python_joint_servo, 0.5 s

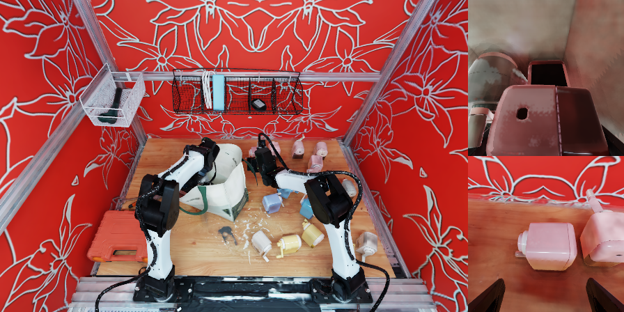R joints 31 128 85 9 21 13, 541 -55 78, 85 9 -52, 11 -99 0, 83. L joints -17 113 90 -63 -31 105, 394 259 105, 21 47 -86, -86 50 6, 91. Camera -135 67 880, 65 0 -76, 0 -100 0
right.servo_j([0.533, 2.235, 1.478, 0.164, 0.366, 0.225])
right.gripper.move(0.083)
left.servo_j([-0.293, 1.975, 1.578, -1.098, -0.533, 1.828])
left.gripper.move(0.091)

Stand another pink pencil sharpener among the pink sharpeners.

left.servo_j([-0.269, 1.961, 1.541, -1.029, -0.512, 1.858])
left.gripper.move(0.092)
